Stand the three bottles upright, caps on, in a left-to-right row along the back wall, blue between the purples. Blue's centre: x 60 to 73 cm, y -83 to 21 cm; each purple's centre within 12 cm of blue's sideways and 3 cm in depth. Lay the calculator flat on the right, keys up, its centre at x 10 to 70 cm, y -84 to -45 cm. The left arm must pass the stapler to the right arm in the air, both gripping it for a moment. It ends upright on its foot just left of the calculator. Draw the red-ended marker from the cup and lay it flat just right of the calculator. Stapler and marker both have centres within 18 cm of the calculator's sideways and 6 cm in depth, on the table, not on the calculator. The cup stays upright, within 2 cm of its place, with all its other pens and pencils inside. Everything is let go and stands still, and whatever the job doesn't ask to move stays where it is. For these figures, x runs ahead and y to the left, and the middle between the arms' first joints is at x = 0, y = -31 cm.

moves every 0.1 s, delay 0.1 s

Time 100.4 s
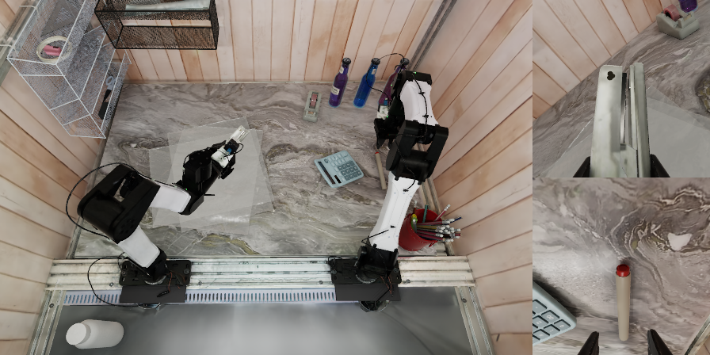C562 R596712393500598482600500500032 L470702389542525587573548452039

L537468489530526505490
L536468488530525504490
L535469487529525504490
R488495494503497501505 L535469487529525504490
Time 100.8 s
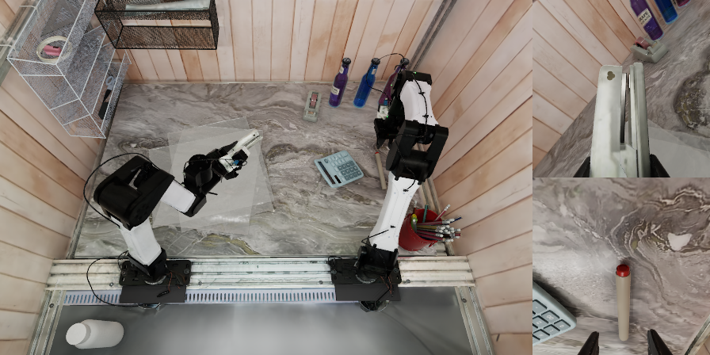C562 R596712393500598482600500500032 L478701387559514579558562447039

R475489489506493502505 L535468487530525504490
R464480485510490503507 L532467489529523503490
R459464492517487504505 L527469490526520502490
R459459497521486504500 L523472491524518502490
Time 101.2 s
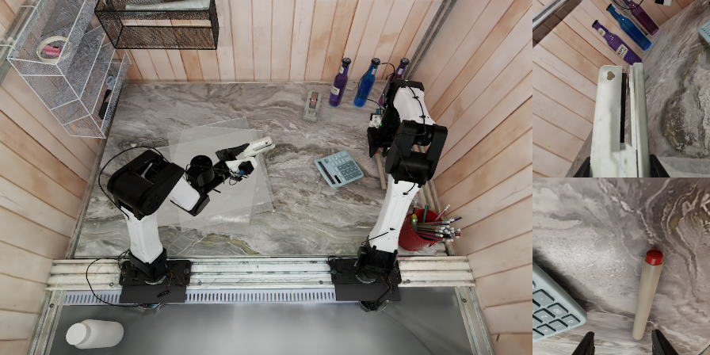C562 R589714386498598479600503505040 L487700383574505567542574448039

R471468501518489504500 L518475493520514501490
R471474498515490504500 L517478493519514501490
R468477496515489504500 L517480492519514501490
R461474491515487505500 L518481492519515502490
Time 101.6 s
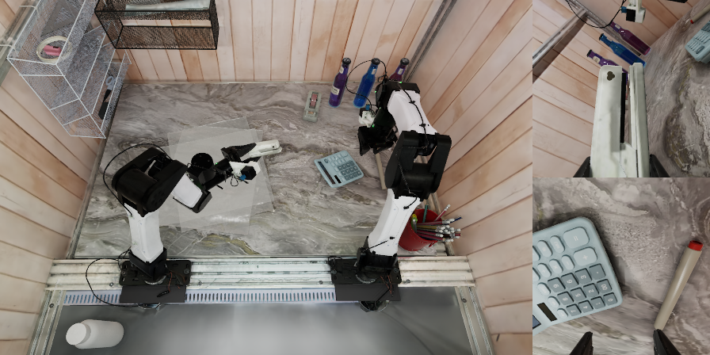C562 R579707384496600492599506516041 L491697382582500557533582453039

R467472495515489504500 L515482493517512501490
R468470497516489504508 L515483492517513501490
R467473494515489505508 L516485493517513502490
R461473489515488505505 L518486492518514503490
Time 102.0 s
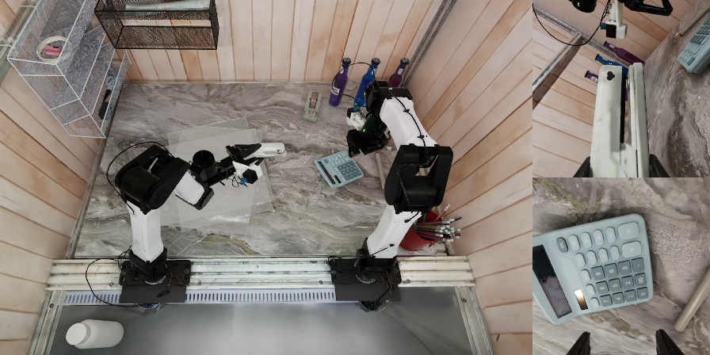C562 R569702380492600501596507527046 L495696380588497547525587458039

R467475493514490505500 L514486493516512502490
R467473494515490505500 L514489492515513502490
R467474493515490506500 L515493492514513503490
R461473489515488506500 L517494493515514504490
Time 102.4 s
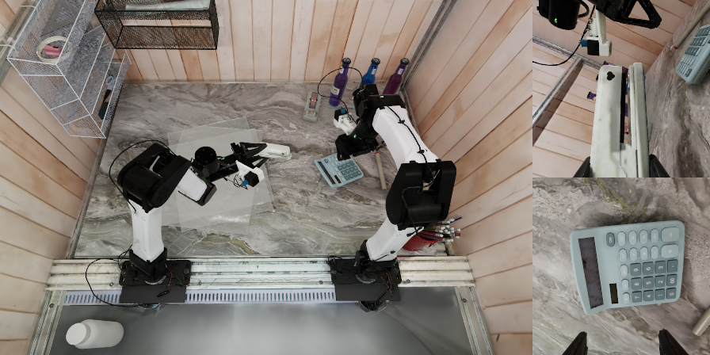C562 R558698375488599509592508538049 L499694379593495537519592466039

R467474492514491506500 L514494493513512503490
R467473493514491506508 L514495492513512504490
R466474492514491506508 L515496491513513504490
R460473489515490507500 L517496491514514505490
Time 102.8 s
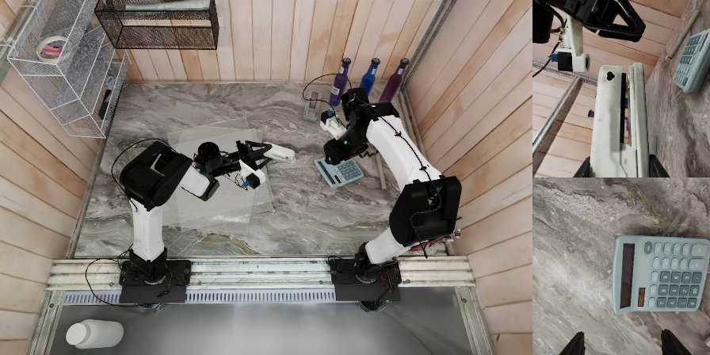C562 R548693371483597516586507550054 L502693377596495527512596474039

R467475492513492506500 L515496492512512504490
R468474492514493507500 L515498491512513504490
R469475494514494507500 L514499491512513504490
R469475492513493507500 L515498492512513504490
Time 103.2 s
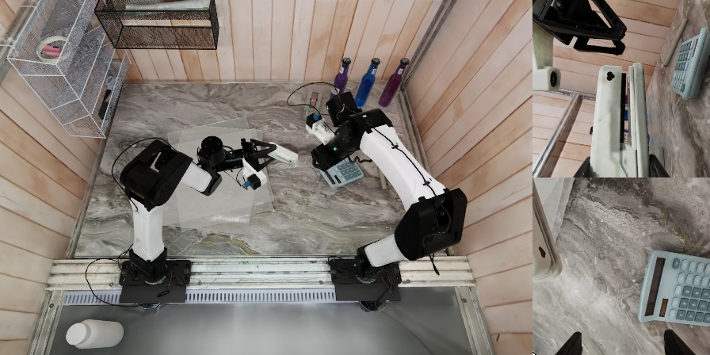C562 R537689366477595522580505560056 L506692377598497518506598483039

R472475495513494507500 L513499492510511503490
R480478498512497506500 L512500491508510502490
R483480499510498505506 L511500491507509502490
R486481500510498504506 L511499492507508502490
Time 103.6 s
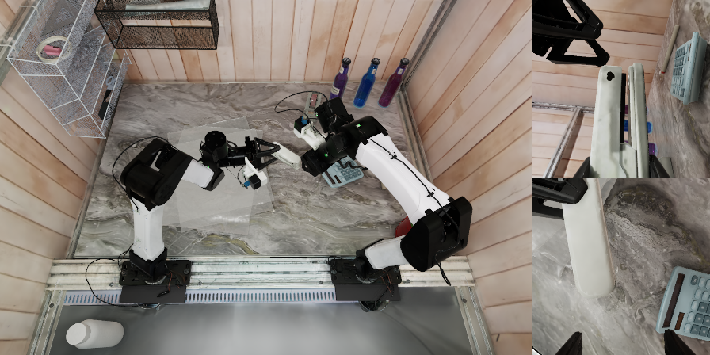C562 R529685363472592526575504566057 L508692376599499510502599490039

R487481502510499504500 L510498492506508501490
R489481502510499504500 L509497493506507501490
R490481502510499504500 L509496493506507500490
R490481502509499504500 L509496493506507500490
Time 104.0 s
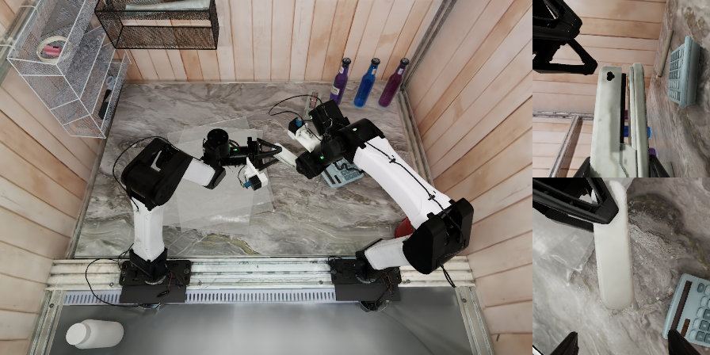C562 R525684362470591528572503569061 L509693375600501507499600493039

R490482502509499504500 L510495493506507500490
R492482503509500504500 L509496493505507500490
R494483504508501504500 L508496494504506500490
R497483505508501504500 L507496494503505499490
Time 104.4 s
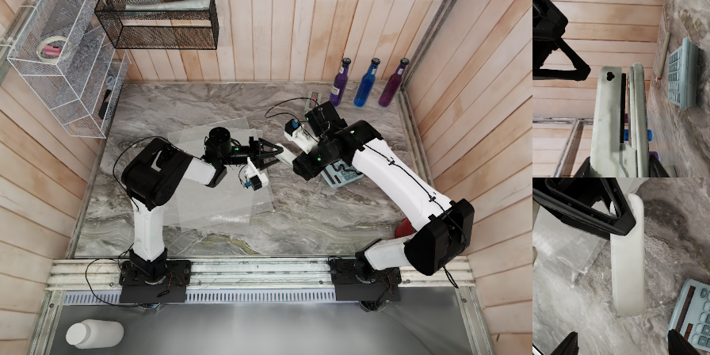C562 R523683361469591528571502571062 L510693375600502504498600496039

R497484505507501504500 L506496494503504499490
R498484505507501504500 L506495494503504498490
R498484505507501504500 L506495494503504498490
R498486504506501503500 L505495496503504498490
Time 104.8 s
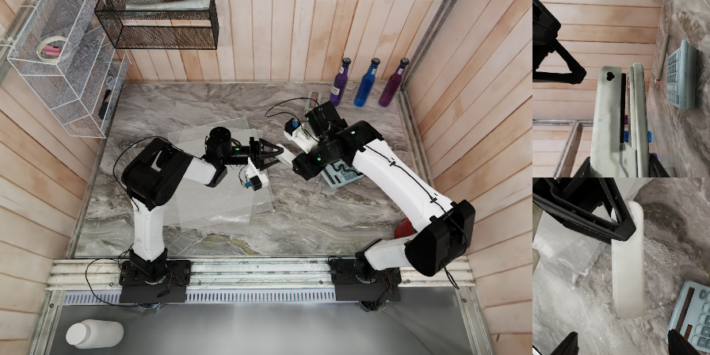C562 R523682361468590530571502571062 L510693374600502503498600496039

R498491504504501502500 L503495498503503499490
R498496503 L501497499
R499498502
R499499501
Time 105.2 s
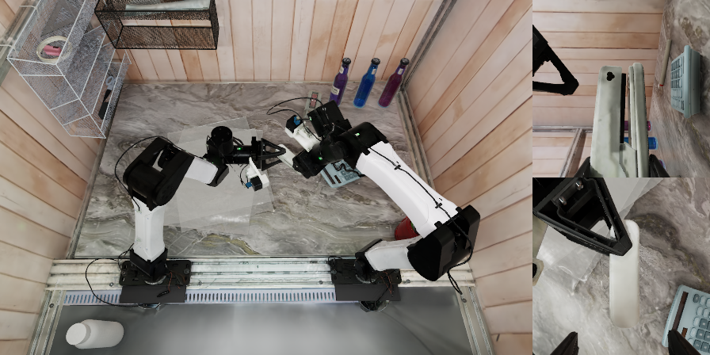C562 R523680362466588534571500570062 L511692373600501500499600498039

hold
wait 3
R496507504
R492515508
R490521510
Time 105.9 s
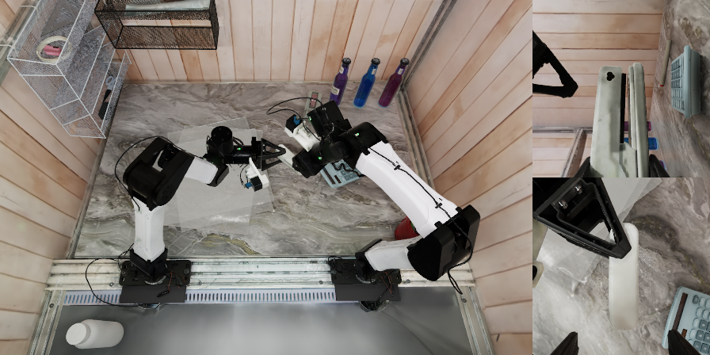C562 R522679362466587535571500570062 L511692373600501500499600499039

R491527510
R493528508
R494523507
R495519505
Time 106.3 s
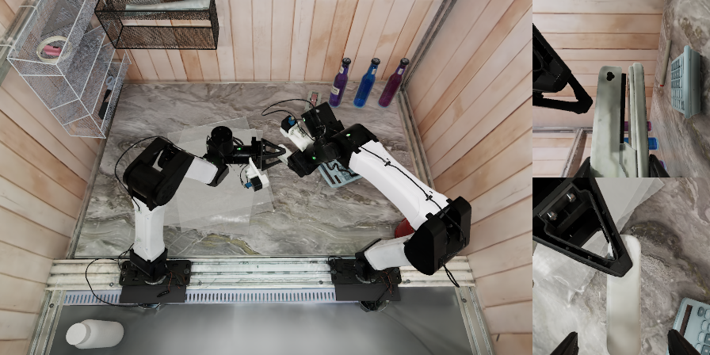C562 R519684365465587535571500570062 L511692373600501500499600499039

R496518504
R497518504
R497519503
R497519503
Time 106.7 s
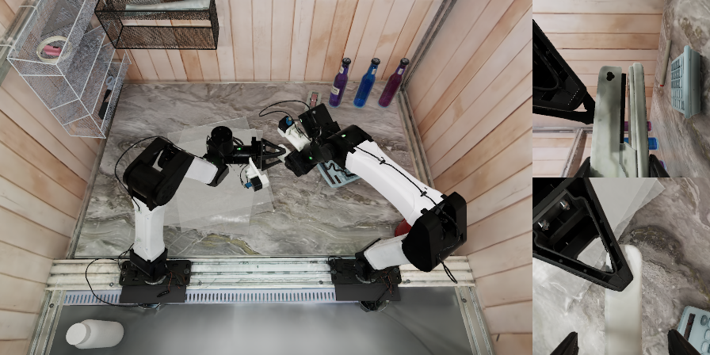C562 R518686367465586536571500570062 L511692373600501500499600499039

R499518501
R500516500
R501514499
R501513498
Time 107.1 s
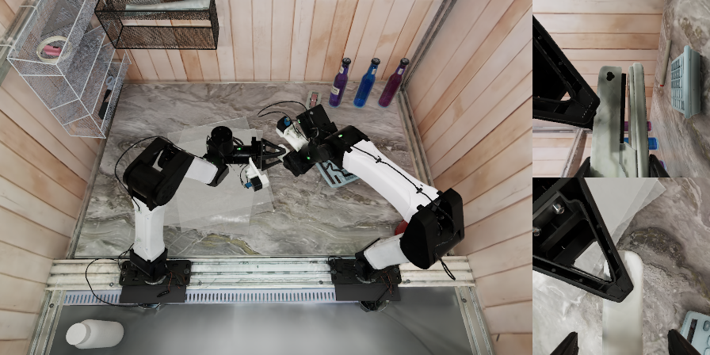C562 R517688368464586537571500570062 L511692373600501500499600499039

R502513497497500498500
R502513497497500498500
R502512497498500498500
R501507499
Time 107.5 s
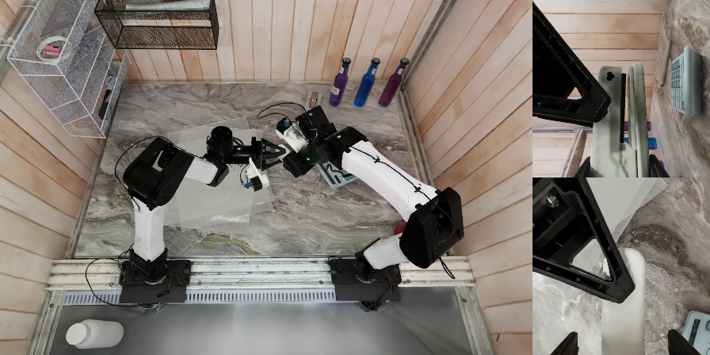C562 R517690368465587535571500570062 L511692373600501500499600499039

R500502500
hold
hold
R500499500500500500460
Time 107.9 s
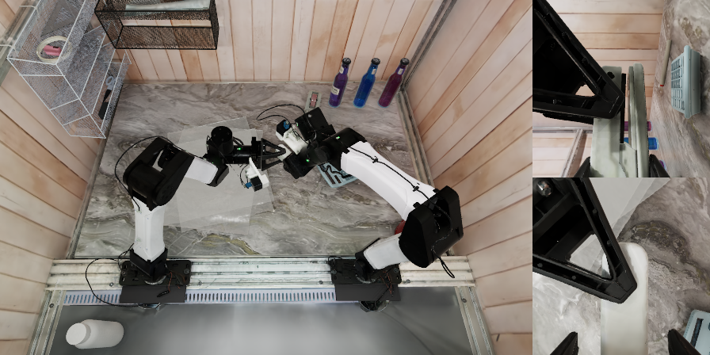C562 R517691368466587535571500570062 L511692373600501500499600499039

R500499500500500500460
R500499500500500500460
R500499500500500500472
R500500500500500500472
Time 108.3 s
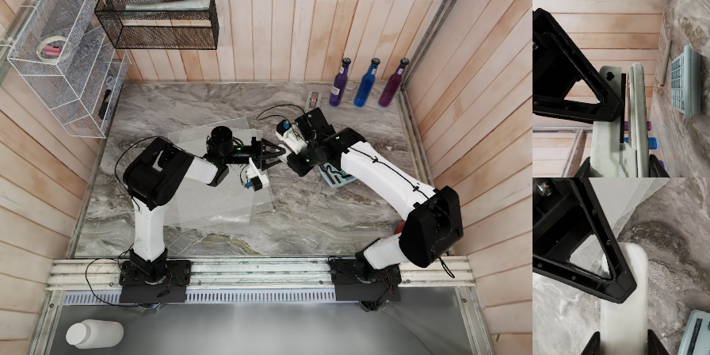C562 R517691368466587535571500570029 L511692373600501500499600499039

R500500500500500500472
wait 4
L500500500500500500532
L500500500500500500532
L500500500500500500529
hold
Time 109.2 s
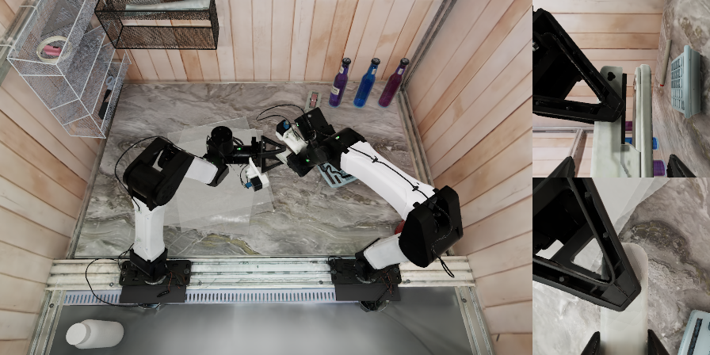C562 R517692368466587535571500570029 L511692373600501500499600499068

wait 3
L489500502500498500500
L478500504500497500500
R503502501500503500490 L466499508500495500500
R505505501500507500490 L457496513501494499500
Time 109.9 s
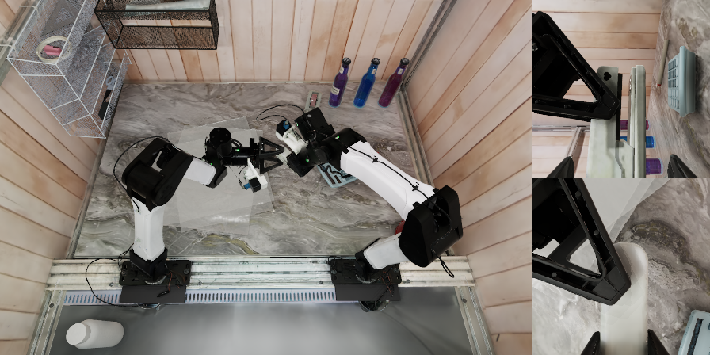C562 R517692368466587535572500570029 L509693373600502502498600497068

R506507502500508500490 L460494511502495499500
R509513504501512501490 L463495513502494499500
R510515507502515501490 L465496515501493499500
R510515508503515502490 L467497517501493499500
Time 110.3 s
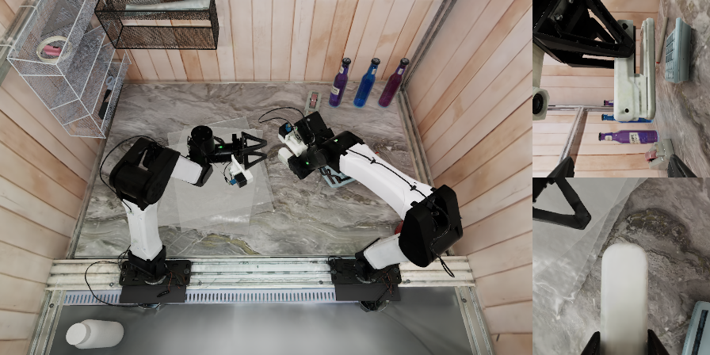C562 R519696367470589535577501564029 L496692379599502511499600498068

R511519510504517502490 L464497520501491499500
R511524512505519503490 L464498521500491499500
R510522512505518503490 L470498518500492500500
R510523514506518503490 L474497516500493500500
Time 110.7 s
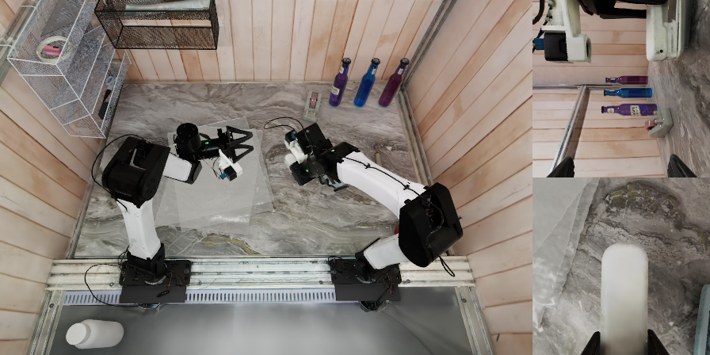C562 R523706366477590537586500552029 L486692387597501522499600499068

R508522516506517503490 L479498512499494500500
R507521515505514502490 L483498510499495500500
R505521513504511501490 L488499506499497500500
R503517512505508502490 L493499503
